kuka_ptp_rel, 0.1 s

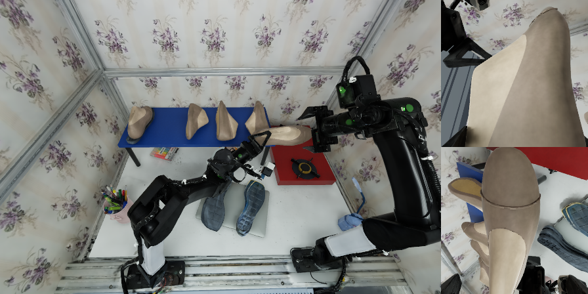R joints 6 88 119 -85 -11 92, 316 -232 373, 55 27 -79, -81 -6 -59, 94. L joints -46 108 64 64 15 106, 345 -115 326, 45 -83 33, 47 -9 -88, 86. Camera -74 83 789, 64 -6 -76, -8 -100 1

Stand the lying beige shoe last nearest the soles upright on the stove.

R: PTP_REL {A1 0.49, A2 0.13, A3 -3.62, A4 3.72, A5 0.36, A6 0.54}
R: GRIP(94.6)
L: GRIP(44.5)
